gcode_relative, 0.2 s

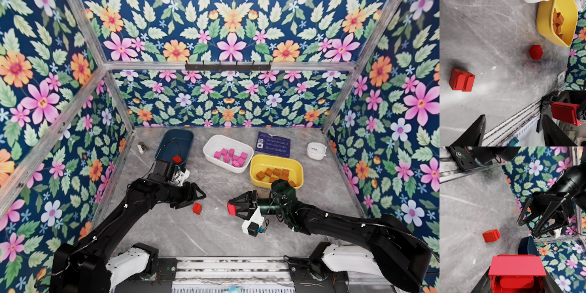R 168 -3 167, 9 96 -26, 39 21 90, 47. L 209 135 153, 19 -67 -71, 2 -72 69, 66. Camera -152 50 875, 65 0 -76, 0 -100 0

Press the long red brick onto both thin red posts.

T1 G91 G1 X-0.1 Y0.0 Z-0.3 A-0.2 B-0.1 C0.2 S0.5
T2 G91 G1 X-0.5 Y-0.4 Z0.1 A0.1 B0.0 C0.0 S65.6
